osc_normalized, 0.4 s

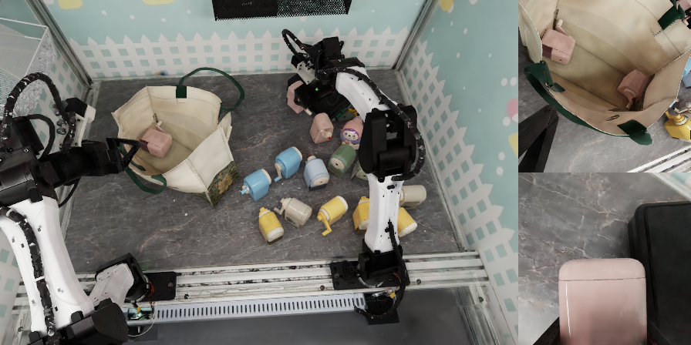R 532 -185 111, 45 28 -85, 57 -82 3, 54. L 237 277 306, 70 -46 -55, -27 -88 39, 95. Camera -158 1 873, 49 -3 -87, -6 -100 0

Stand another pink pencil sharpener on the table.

[-0.004, -0.003, -0.002, 0.002, 0.004, -0.003, 0.72, 0.000, 0.000, 0.000, 0.003, -0.001, -0.004, -1.00]
